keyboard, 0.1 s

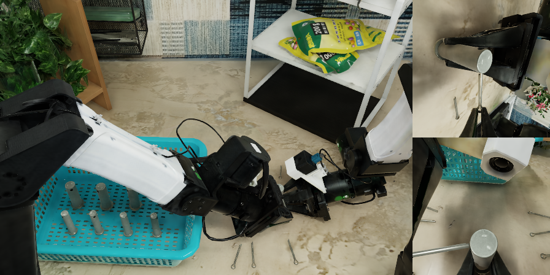R 133 691 486, -94 35 -3, -4 -1 100, 19. L 132 647 422, 74 65 17, 64 -76 12, 7. Camera 713, -1 72 69, 100 2 0

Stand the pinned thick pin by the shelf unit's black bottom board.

R> x19 L> i2 e1 x7
